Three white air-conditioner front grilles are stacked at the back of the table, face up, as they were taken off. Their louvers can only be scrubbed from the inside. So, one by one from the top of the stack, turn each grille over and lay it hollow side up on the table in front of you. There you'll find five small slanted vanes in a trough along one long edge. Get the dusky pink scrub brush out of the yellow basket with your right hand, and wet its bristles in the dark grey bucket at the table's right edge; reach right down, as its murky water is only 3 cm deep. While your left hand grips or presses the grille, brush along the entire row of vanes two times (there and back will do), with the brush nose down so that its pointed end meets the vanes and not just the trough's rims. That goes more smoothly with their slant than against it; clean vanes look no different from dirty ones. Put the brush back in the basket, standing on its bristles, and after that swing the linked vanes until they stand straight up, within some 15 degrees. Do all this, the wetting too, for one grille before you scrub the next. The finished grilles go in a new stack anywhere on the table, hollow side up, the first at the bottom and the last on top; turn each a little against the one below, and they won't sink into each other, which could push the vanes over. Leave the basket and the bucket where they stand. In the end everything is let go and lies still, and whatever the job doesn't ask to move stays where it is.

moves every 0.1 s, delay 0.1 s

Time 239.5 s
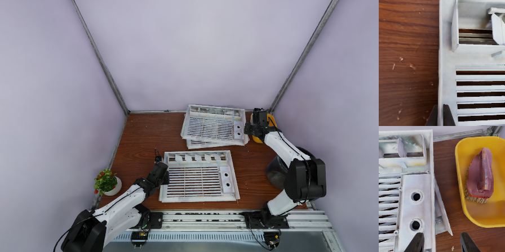C551 R586682390513574566598498482041 L458714337507581558600491500006

R473488475494501500500
R466488473493499501500
R473487477495500501500
R475489478495501501500
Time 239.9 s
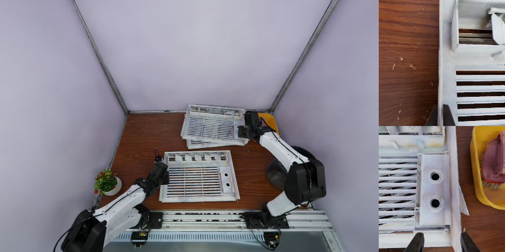C551 R575683385510580560599498486041 L458714337507581558600491500006

R473492478494501500500
R465495476493499500500
R473495481495500500500
R476503482493501500500
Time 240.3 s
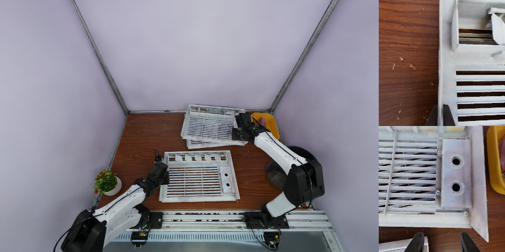C551 R566682380507582556599499489041 L458714337507581558600491500006

R474508482492501499500
R466511482491500499500
R473508484493500499500
R475507485493501499500
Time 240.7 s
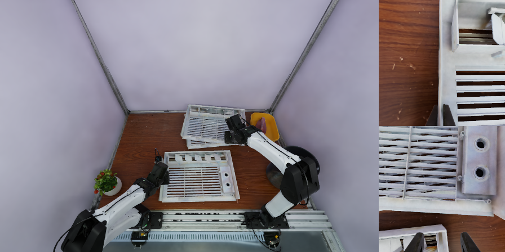C551 R554687375504587549600499493041 L458714337507581558600491500006

R474507484493501499500
R466510483492499499500
R473508484493499499500
R475509484492500499500
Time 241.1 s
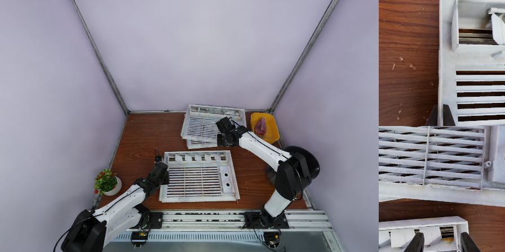C551 R544691372502590544600499496041 L458714337507581558600491500006

R472508483492500499500
R466509482491499500500
R471509482492499500500
R478508483492500500500
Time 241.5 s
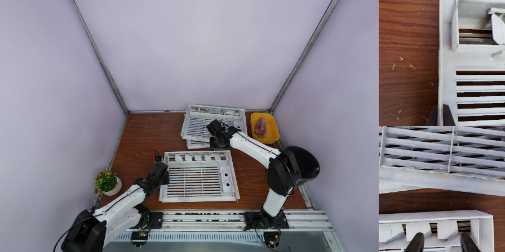C551 R534695369501592538600500499042 L458714337507581558600491500006

R482506485493500499500
R482504486494500499500
R483504486494499499500
R487503487494500499500
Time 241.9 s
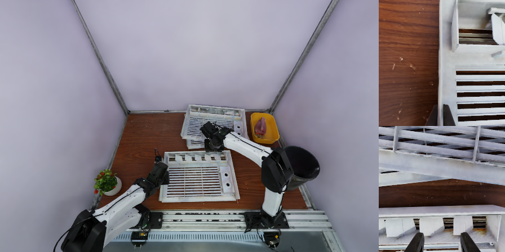C551 R528697367500594534600500500042 L458714337507581558600491500006

R490501488495500499500
R492501489496500499500
R492501489496500498500
R492501489496500498500
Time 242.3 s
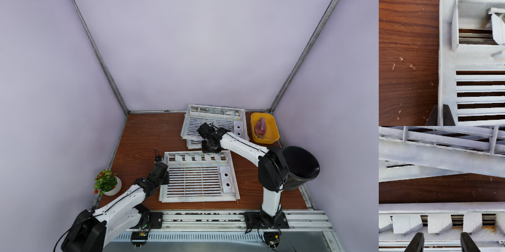C551 R525698366499595532600501501042 L458714337507581558600491500006

R492501490496500498500
R495500490496500498500
R498499491497500498500
R500498492497500498500
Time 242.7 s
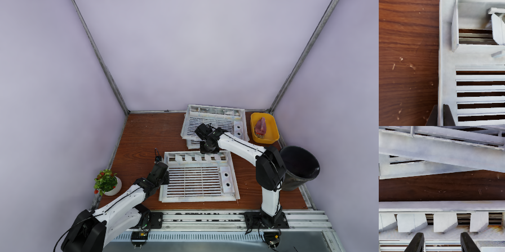C551 R523699365498595530600501501042 L458714337507581558600491500006

R500498492497500498500
R500498492498500498500
R500498492498500498500
R500498493
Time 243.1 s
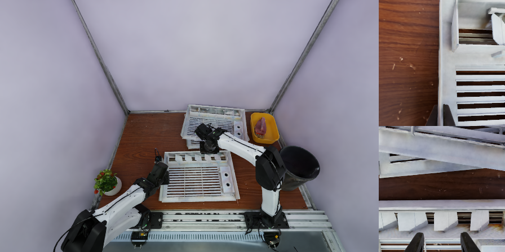C551 R523699364499596529600501501042 L458714337507581558600491500006

R501498496
R502499499
hold
hold
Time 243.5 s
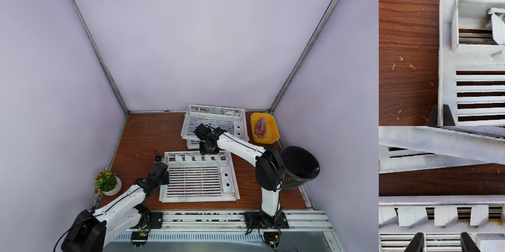C551 R523699363499596528600500501042 L458714337507581558600491500006

hold
hold
R500515501
R500530501
R500535501499500499500
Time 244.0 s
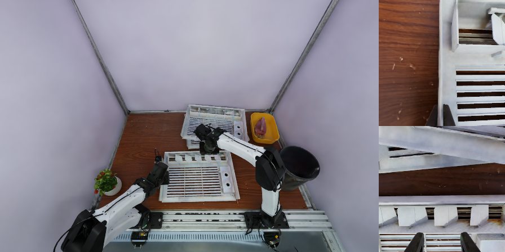C551 R523700363499596528600500501042 L458714337507581558600491500006

R500538501
R498534503
R498532503
R498532503
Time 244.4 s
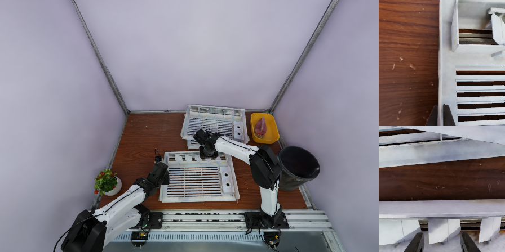C551 R523710362501597526600498501042 L458714337507581558600491500006

R500523503
R504514503
R506503503
R508496503
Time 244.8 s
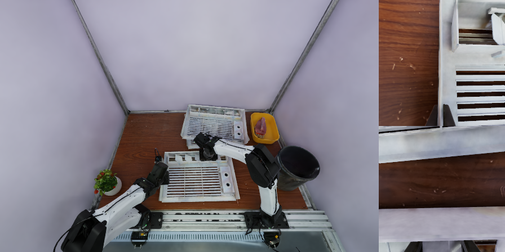C551 R523717362501597526600498501042 L458714337507581558600491500006

R510492501
R512488501
R513485501
R513482500
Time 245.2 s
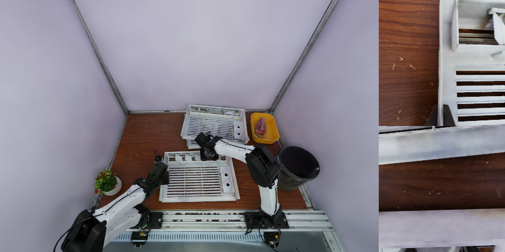C551 R525717363501597526600498501042 L458714337507581558600491500006

R515484499
R516487498
R515490497
R512492497
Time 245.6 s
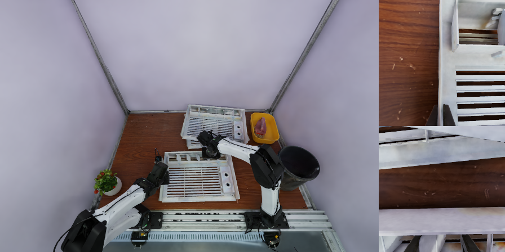C551 R527713363500596527600499501042 L458714337507581558600491500006

R509493497
R508494497
R507494497
R507494497
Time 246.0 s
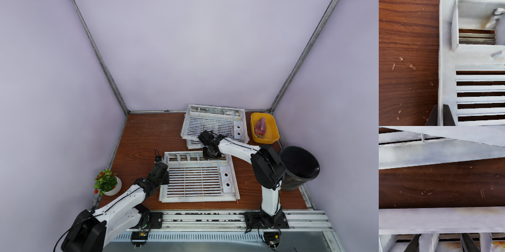C551 R528713363501596527600499501042 L458714337508581558600491500006

R507494497
R506494497
R503496498
R501498499
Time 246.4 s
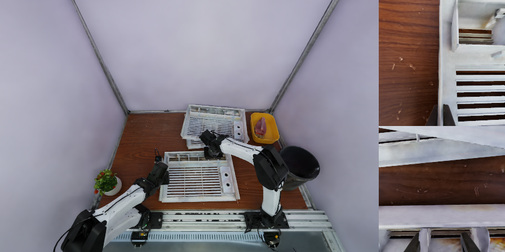C551 R530712363500596527600499501042 L458714337508581558600491500006

hold
hold
hold
R493498499 L500500500500500500537
R487495500 L500500500500500500537
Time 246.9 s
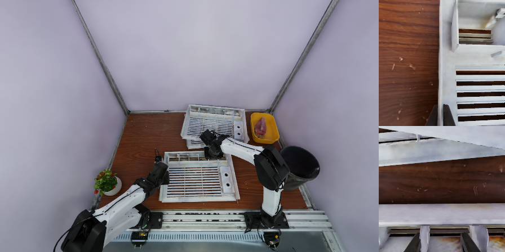C551 R530712363500596527600499502042 L458715336508581557600490500011

R487480499 L498493495500500500525
R489466500 L497486491
R491458500 L496480487
R504465488504501501500 L496474484
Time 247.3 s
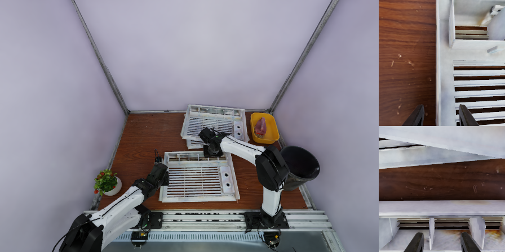C551 R528704363500596527600500502042 L458712334510581557599490497041

R516473476506502502500 L494469482500497501500
R518483473506501501500 L492473485500496501500
R518491476508502502500 L482474490497493503500
R518497479510502503500 L474473494495491504500
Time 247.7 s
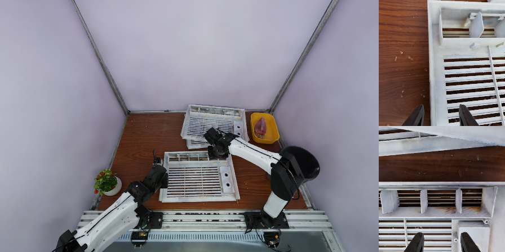C551 R534697354498595530600501502042 L459703329514580558599487494041

R517501480510502502500 L475473497495492504500
R516496482512502504500 L473472502495494504500
R514493485514502505500 L471473504494495504500
R514495485512502504500 L473476506494496504500
